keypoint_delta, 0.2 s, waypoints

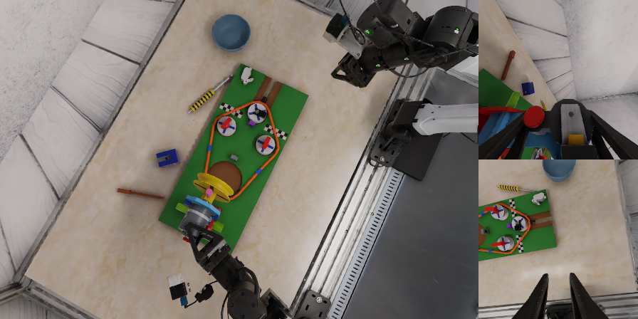R 241 649 303, -37 91 19, 61 9 79, 32. L -103 649 -73, -69 8 72, 13 -97 23, 76. Camera 845, 0 99 13, 100 0 0

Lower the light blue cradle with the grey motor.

R499499501503502501497502494 L517488533503546512482511462
